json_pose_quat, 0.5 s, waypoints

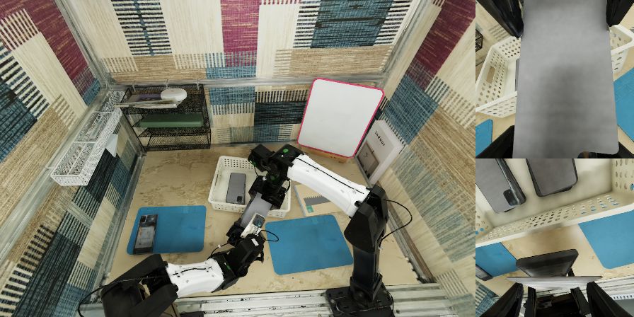R 307 -39 179, 0 21 -98, -56 -81 -17, 68. L 255 21 111, 84 -31 -45, -48 -81 -34, 76. Camera -72 88 879, 65 -7 -76, -14 -99 -2
{"right": {"position": [0.307, -0.039, 0.179], "rotation": [0.099, -0.950, 0.294, 0.032], "gripper": 0.068}, "left": {"position": [0.255, 0.021, 0.111], "rotation": [0.008, -0.794, 0.308, -0.523], "gripper": 0.076}}

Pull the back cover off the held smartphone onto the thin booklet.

{"right": {"position": [0.355, -0.150, 0.218], "rotation": [0.122, -0.924, 0.363, 0.015], "gripper": 0.064}, "left": {"position": [0.207, -0.004, 0.100], "rotation": [-0.022, -0.831, 0.321, -0.454], "gripper": 0.060}}
